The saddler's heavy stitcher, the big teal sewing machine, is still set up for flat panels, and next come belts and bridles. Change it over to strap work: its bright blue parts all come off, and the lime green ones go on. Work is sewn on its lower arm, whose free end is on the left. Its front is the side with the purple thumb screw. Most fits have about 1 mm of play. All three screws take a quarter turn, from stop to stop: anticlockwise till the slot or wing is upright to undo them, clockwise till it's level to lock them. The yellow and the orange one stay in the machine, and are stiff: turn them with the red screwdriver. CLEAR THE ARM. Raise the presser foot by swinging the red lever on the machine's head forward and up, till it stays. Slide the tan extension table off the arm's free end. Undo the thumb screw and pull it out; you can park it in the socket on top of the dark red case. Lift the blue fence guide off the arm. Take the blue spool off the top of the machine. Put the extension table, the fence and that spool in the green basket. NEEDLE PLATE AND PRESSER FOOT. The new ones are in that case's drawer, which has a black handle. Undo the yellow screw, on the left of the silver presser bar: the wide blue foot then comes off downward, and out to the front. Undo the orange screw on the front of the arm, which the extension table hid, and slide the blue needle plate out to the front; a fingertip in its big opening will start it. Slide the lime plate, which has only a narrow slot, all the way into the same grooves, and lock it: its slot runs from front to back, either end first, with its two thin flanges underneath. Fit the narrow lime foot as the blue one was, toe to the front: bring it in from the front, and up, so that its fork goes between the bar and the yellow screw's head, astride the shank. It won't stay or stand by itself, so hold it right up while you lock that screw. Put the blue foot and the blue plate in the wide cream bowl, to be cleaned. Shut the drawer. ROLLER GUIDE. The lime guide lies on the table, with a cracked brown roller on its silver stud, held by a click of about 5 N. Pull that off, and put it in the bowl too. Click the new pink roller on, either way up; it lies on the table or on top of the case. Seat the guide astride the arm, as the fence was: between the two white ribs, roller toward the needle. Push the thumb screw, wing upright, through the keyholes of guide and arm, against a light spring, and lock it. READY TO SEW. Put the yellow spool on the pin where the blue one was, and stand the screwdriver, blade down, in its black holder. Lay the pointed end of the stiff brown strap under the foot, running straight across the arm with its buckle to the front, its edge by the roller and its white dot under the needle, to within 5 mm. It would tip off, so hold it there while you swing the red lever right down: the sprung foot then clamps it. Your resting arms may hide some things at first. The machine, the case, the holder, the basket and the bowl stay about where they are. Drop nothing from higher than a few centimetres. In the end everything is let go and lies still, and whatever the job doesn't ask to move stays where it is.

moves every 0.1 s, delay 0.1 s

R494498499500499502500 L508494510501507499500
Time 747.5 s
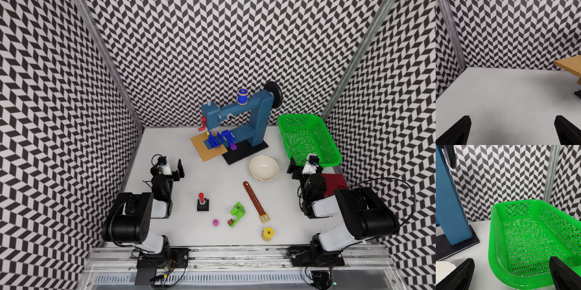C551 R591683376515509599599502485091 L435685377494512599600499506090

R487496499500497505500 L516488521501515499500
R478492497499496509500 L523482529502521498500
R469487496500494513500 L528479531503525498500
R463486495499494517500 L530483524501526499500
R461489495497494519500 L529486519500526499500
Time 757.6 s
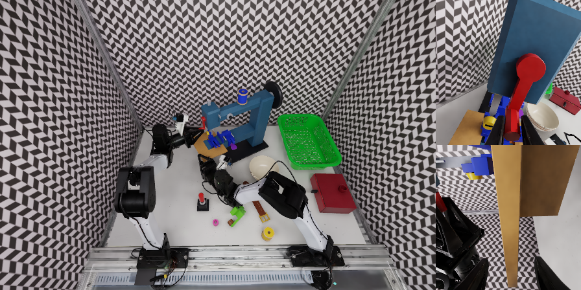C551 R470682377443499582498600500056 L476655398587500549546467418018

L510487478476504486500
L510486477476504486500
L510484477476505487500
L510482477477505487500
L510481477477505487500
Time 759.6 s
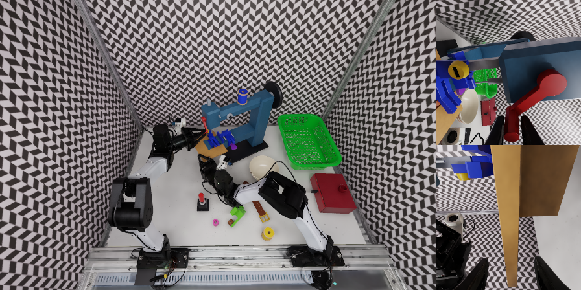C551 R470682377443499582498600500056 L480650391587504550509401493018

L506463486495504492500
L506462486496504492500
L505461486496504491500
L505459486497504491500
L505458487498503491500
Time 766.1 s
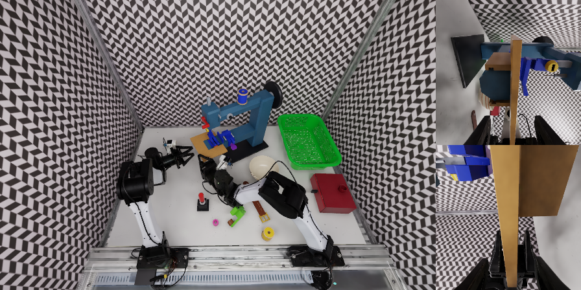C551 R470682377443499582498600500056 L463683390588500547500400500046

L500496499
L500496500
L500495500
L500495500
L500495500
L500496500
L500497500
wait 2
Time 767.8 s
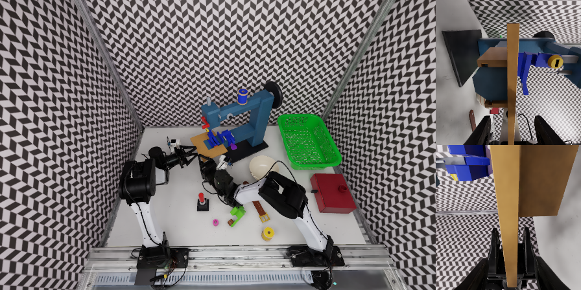C551 R470682377443499582499600500056 L468682389589500545501400498046

L506500512
L506502512
L504503511
L501505510
L499506509
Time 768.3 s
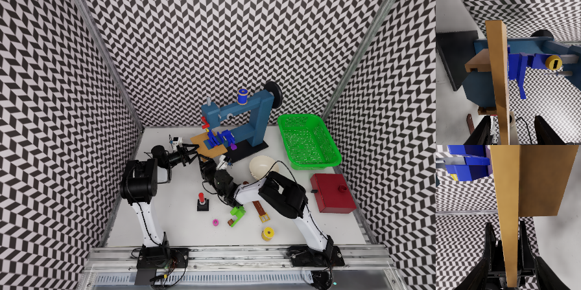C551 R470682377443499582499600500056 L471680390590499544501400496046

L498506509
L498506509
L498506509
L498506507
L499505504
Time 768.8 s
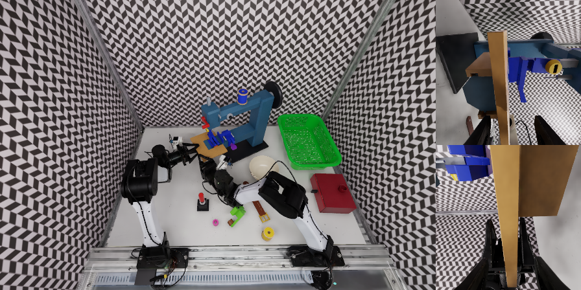C551 R470682377443499582499600500056 L470681392589499546500400497046

L499502501
L500500501
hold
L502500502
L505500502501501501500
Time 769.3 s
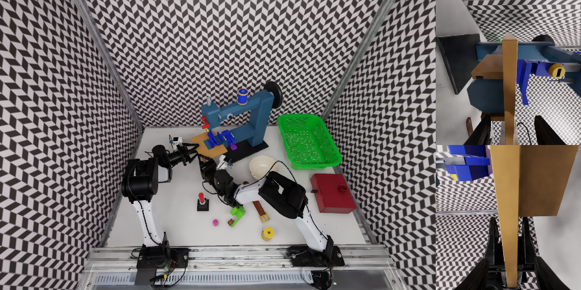C551 R470682377443499582499600500056 L470682393589499546500400499046

L508500503
L507501502
L504503501
L501505500
L500505500
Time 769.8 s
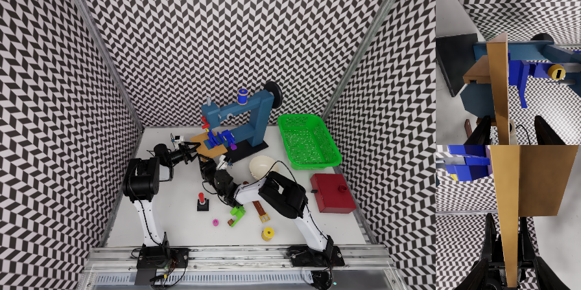C551 R470682377443499582499600500056 L472681394589499546500400497046

L501504500
L501504500
L501503500
L500502500
hold
hold
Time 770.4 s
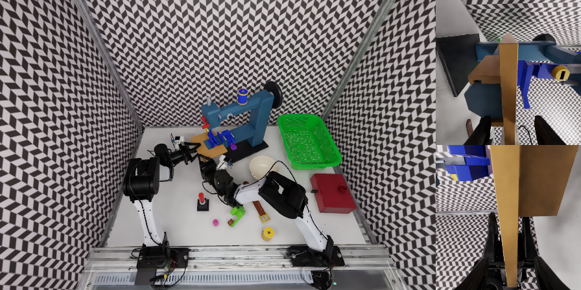C551 R470682377443499582499600500056 L472682394589500546501400498046

hold
L500499499501500500460
L500499499501500500460
L500499499500500500474
L500496499502500500493
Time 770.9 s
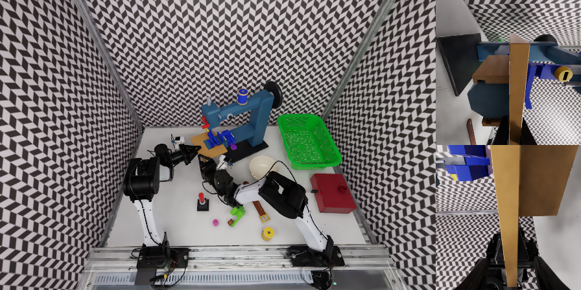C551 R470682377443499582499600500056 L472683394589500546501400499008

L500496499502500500493
L500497499502500500493
L492497496
L484497493
L478498490
L475498487
L474498486
L474498485
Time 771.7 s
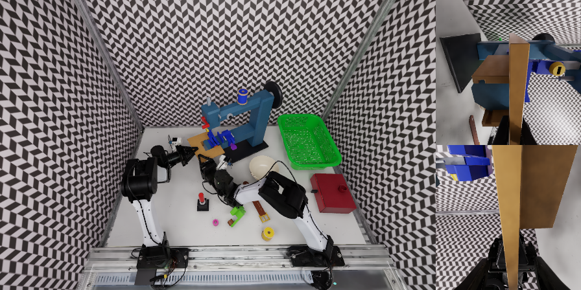C551 R470682377443499582499600500056 L468683392589499545500400498008

L473497485
L473497485
L481497489
L483497490
L484497490
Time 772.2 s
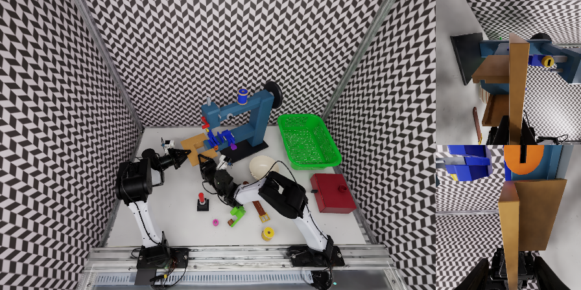C551 R470682377443499582499600500056 L460683388589499545500400498008

L483497489
L486497491
L488497492
L489497493
L487497492
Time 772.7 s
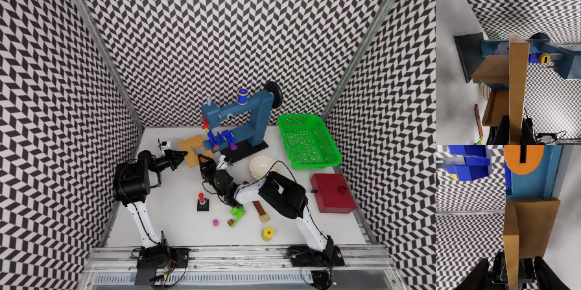C551 R470682377443499582499600500056 L456683386589499545500400497008

L486497492
L486496492
L490495494
L495494494
L498494494
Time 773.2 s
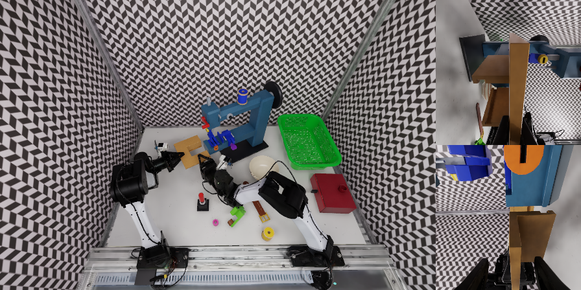C551 R470682377443499582499600500056 L452683385589499546500400498008

L498494495
L498494495
L498493495
L498493496
L498493498
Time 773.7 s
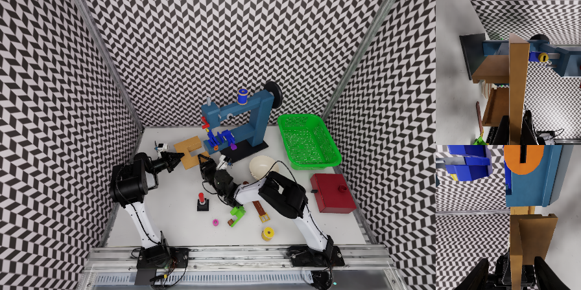C551 R470682377443499582499600500056 L452683384589499546500400498008

L499496499
hold
hold
hold
R500500500500500500460
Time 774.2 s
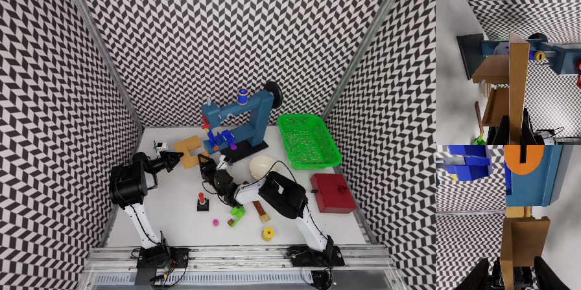C551 R470682377443499582499600500056 L452682383589499546500400497008

R500500500499500500460
R500500500500500500463
R500500500500500500483
R500500500499500500493
R499500500499500501494
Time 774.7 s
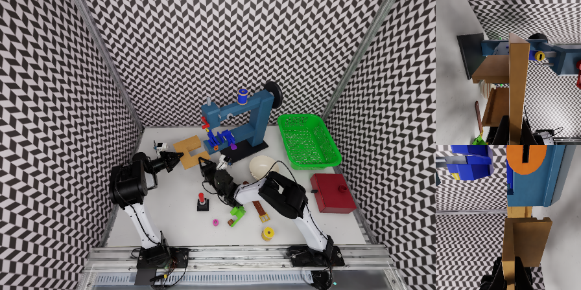C551 R470682377443499582499600501008 L452682383589499546500400498008

R500500500499500501494
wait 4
L500500501500499500538
L500500501500499500538
L500501500500499500527
R500494500 L500502500
R500492500503500501494 L500503500
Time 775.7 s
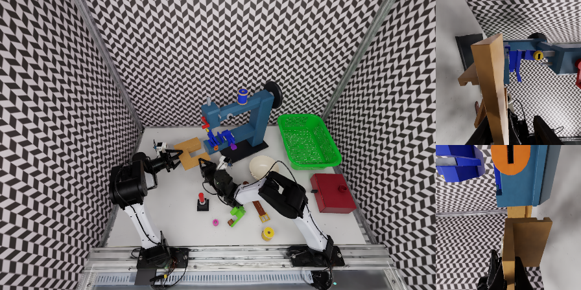C551 R470684377443502582499600497008 L452681383589499546500400496044

R499492500503500501494 L500503500
R502489494503500501494 L493503497498498500500
R504485488503499501494 L487503494498497500500
R508482484 L480502492498495500500
R509474484503500502494 L478502491499494500500
R510467483503500502494 L477500490500489500500
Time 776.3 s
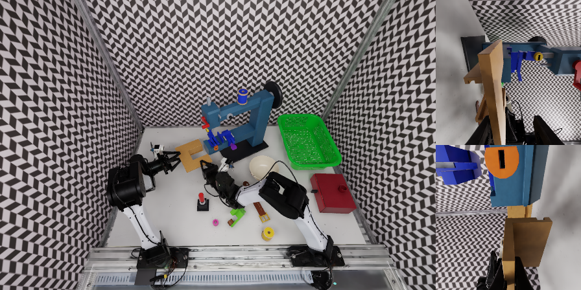C551 R473685374442504582501600496008 L447682381586499551500400499044

R510464482503500503494 L476500489501486500500
R514457480502500502494 L484499492501489501500
R517452479 L491497499502493501500
R513459484 L497497502502497501500
R515460484500500501494 L499500502
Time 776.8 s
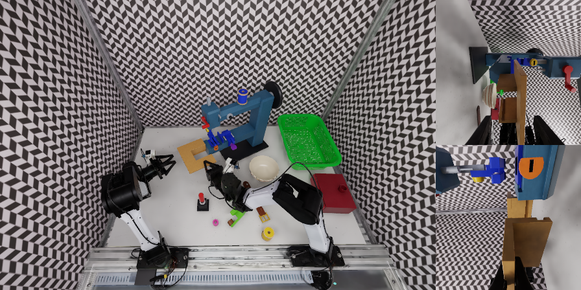C551 R478675368442502581499600497008 L441682378580499560500400499044

R519466483498499499494
R525468480496499498494
R518472484497499499494
R520473485497499500494
R525479485496499499494
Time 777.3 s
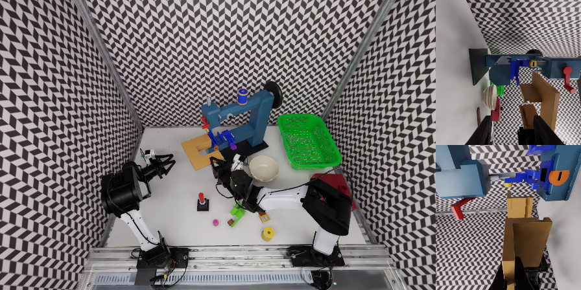C551 R486660363442501581498600497008 L441682378579499561500400498044

R532481482495498497494
R527480486496499499494
R529481487496499499494
R534488489495499498494
R542494488493499496494
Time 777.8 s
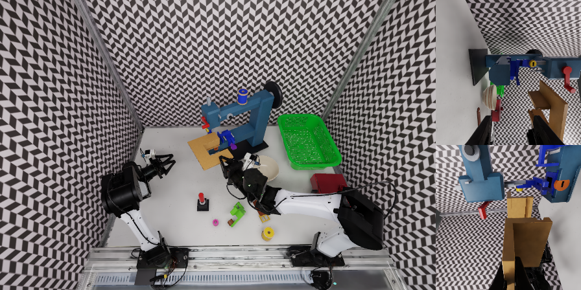C551 R498653357442506581500600493008 L441682378579499561501400498044

R532495491494499497494
R531497495494499497494
R533504498493499495494
R541510500492500493494
R532506499494500495494
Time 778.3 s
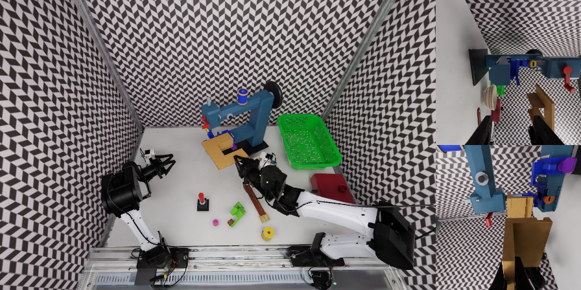C551 R514651357444513582504599487008 L441682378579499561501400498044

R529506503494500496494
R528510508493501496494
R534513512492501495494
R528510509494502496494
R526507510494501497494
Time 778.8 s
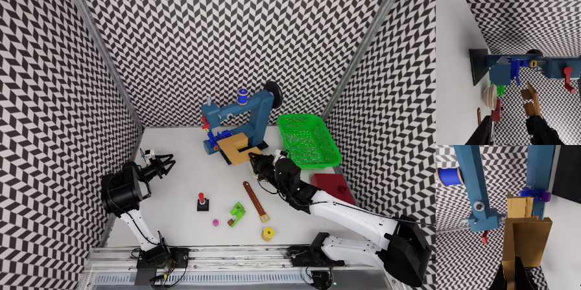C551 R529654363451522584507598479008 L441682378579499561501400498044

R525506512495501497494
R529506517494502497494
R524501515497502497494
R522498515497502497494
R523495518498502498494
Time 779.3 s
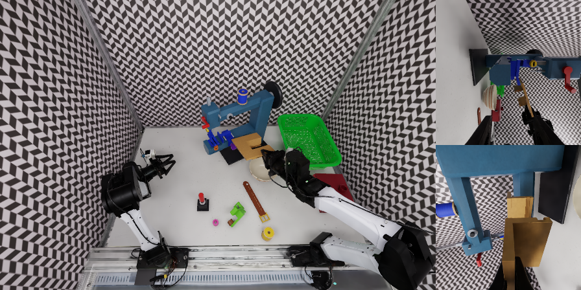C551 R540659369457530585509595471008 L441682378579499561500400498044

R527494523498503498494
R523492519499503498494
R522492516499502497494
R525492516499502497494
R531492519499504496494
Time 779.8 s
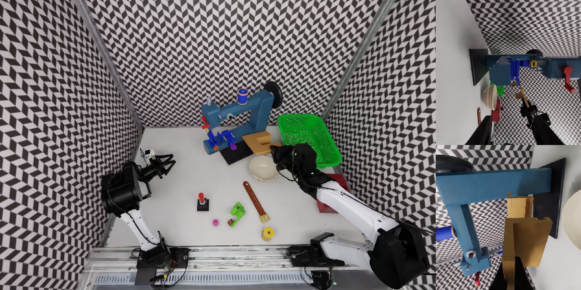C551 R552661377464535586509593465008 L441682378579499561500400498044

R525492515500503497494
R525493513500503496494
R527493513500502496494
R533493516499503496494
R527491513500503496494
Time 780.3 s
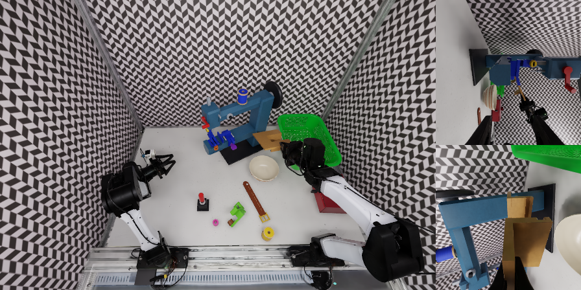C551 R567662383474540588509592461008 L441682378579499561500400498044

R526492512500502496494
R527494513499501496494
R533495516499502497494
R527494513500502497494
R525494514500501497494
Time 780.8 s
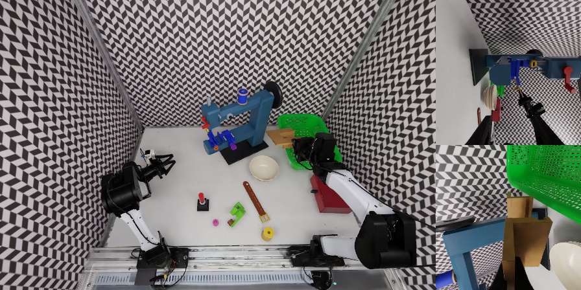C551 R582664388483544588509590457008 L441682378579499561500400498044

R525494517500500498494
R530495522499500498494
R525494517
R523496518500499498494
R522497521500499499494
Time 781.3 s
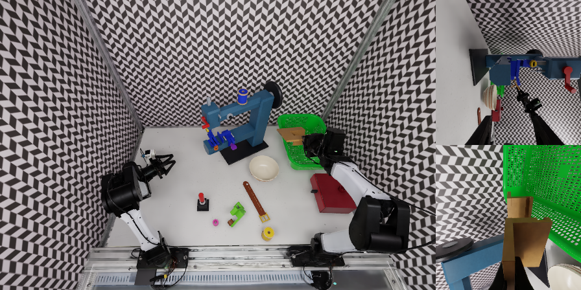C551 R594666394488547587508588454008 L441682378579499561500400498044

R527499527500499499494
R523497521
R521499522501500499494
R519499525
R523501532502500500494
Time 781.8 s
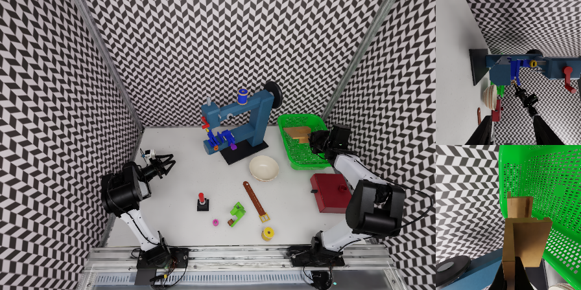C551 R603671402490550586506586450008 L441682378579499561500400498044

R520498526
R519499527503500499494
R518499530504500499494
R521502537504500500494
R517501529504500500494
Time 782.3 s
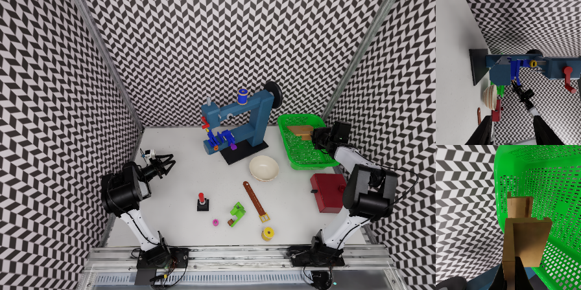C551 R612677413492552585504585448008 L441682378579499561500400498044

R516505526503500500494
R513505524504500500494
R513504527504500499494
R512504524504500500494
R508498518504499500494
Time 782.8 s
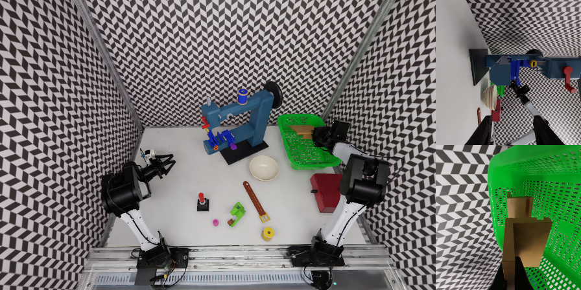C551 R618686420493553584502585447008 L441682378579499561500400498044

R505497513505499499494
R503497510505499499494
R502499510505499499494
R501502508503499500494
R501505506
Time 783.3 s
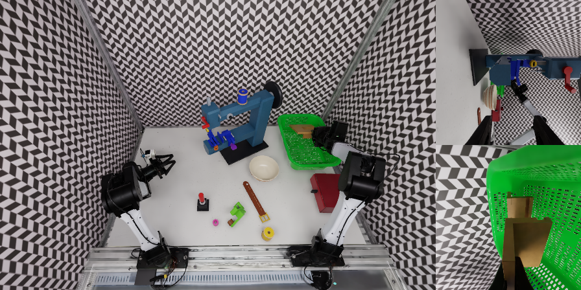C551 R620688423494551586502586449008 L441682378579499561500400498044

R500506505
R500507505
R500507504
R500506503
R499505502
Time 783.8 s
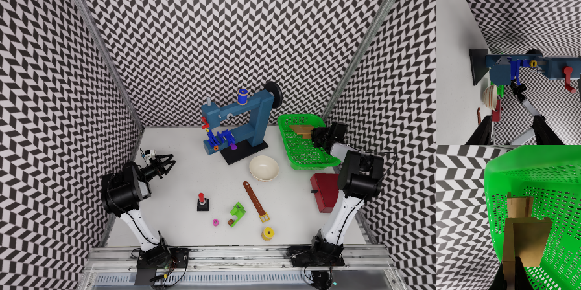C551 R620690424494551586503586449008 L441682378579499561500400498044

R499503502
R499503501
R499503501
R499503501
R499503501
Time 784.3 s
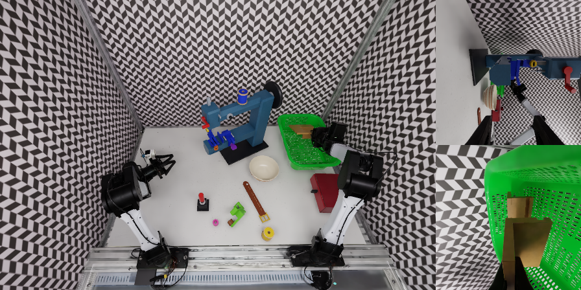C551 R620690424494550586503586450008 L441682378579499561500400498044

R499502500
R500501500
hold
R501504500
R501507500
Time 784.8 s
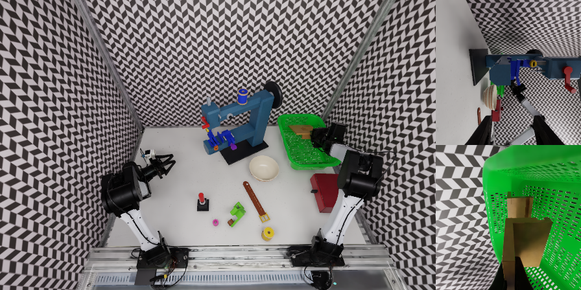C551 R620690424493550586503587450008 L441682378579499561500400498044

R500510500
R500511500
R500509500
R500508501
R500505501
